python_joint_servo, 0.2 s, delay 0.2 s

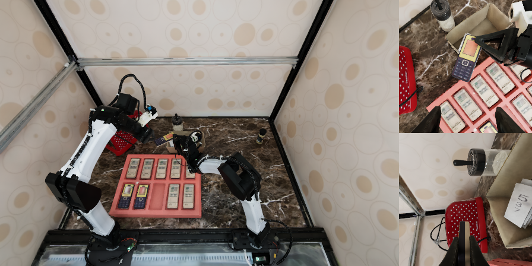R joints 43 118 70 36 12 91, 454 64 157, 84 49 -21, -17 -13 -98, 14. L joints -14 100 111 -74 11 22, 379 171 270, 38 -30 -88, -63 -77 -1, 64. Camera -129 -55 885, 64 -1 -77, -1 -100 0
right.servo_j([0.748, 2.064, 1.222, 0.625, 0.208, 1.584])
right.gripper.move(0.014)
left.servo_j([-0.247, 1.746, 1.931, -1.293, 0.197, 0.382])
left.gripper.move(0.064)

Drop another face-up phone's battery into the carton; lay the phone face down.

right.servo_j([0.826, 1.950, 1.130, 0.721, 0.227, 1.360])
right.gripper.move(0.000)
